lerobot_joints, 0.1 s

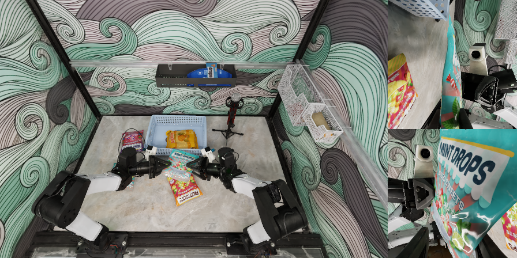R joints 21 87 33 27 -52 68, 282 -54 152, 22 93 -29, -6 -28 -96, 46. L joints -21 92 32 38 51 -74, 296 49 148, 26 -94 -24, 9 -22 97, 13. Camera -118 -74 912, 64 1 -77, 1 -100 0
{"right_j1.pos": 20.9, "right_j2.pos": 87.0, "right_j3.pos": 32.5, "right_j4.pos": 27.3, "right_j5.pos": -52.3, "right_j6.pos": 67.7, "right_grip.pos": 51, "left_j1.pos": -21.5, "left_j2.pos": 91.8, "left_j3.pos": 32.0, "left_j4.pos": 37.7, "left_j5.pos": 51.2, "left_j6.pos": -73.8, "left_grip.pos": 15}

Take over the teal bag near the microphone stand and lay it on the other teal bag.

{"right_j1.pos": 14.9, "right_j2.pos": 82.4, "right_j3.pos": 30.4, "right_j4.pos": 19.8, "right_j5.pos": -56.1, "right_j6.pos": 63.3, "right_grip.pos": 50, "left_j1.pos": -16.1, "left_j2.pos": 87.3, "left_j3.pos": 31.4, "left_j4.pos": 24.7, "left_j5.pos": 56.5, "left_j6.pos": -64.8, "left_grip.pos": 0}
